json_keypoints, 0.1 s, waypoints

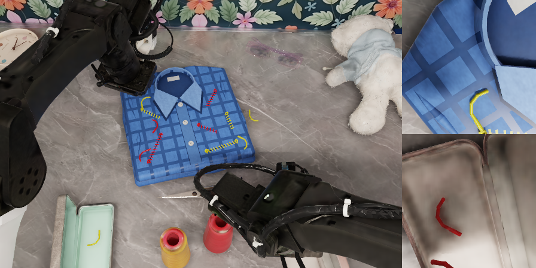R 188 -172 56, 22 -35 -91, -12 -94 33, 2. L 484 126 90, 23 -8 -97, -35 -94 0, 14. Camera 1 -3 702, 52 -1 -85, 0 -100 1
{"right": {"points": [161.9, -129.8, 165.3, 189.1, -161.4, 52.3, 186.5, -181.9, 59.5]}, "left": {"points": [457.1, 136.0, 206.2, 478.4, 110.3, 89.7, 490.3, 141.9, 89.8]}}

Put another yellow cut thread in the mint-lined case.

{"right": {"points": [161.9, -129.9, 164.9, 188.9, -162.6, 52.2, 186.5, -181.3, 58.8]}, "left": {"points": [465.8, 133.4, 194.5, 486.4, 104.8, 77.9, 501.0, 143.8, 78.3]}}
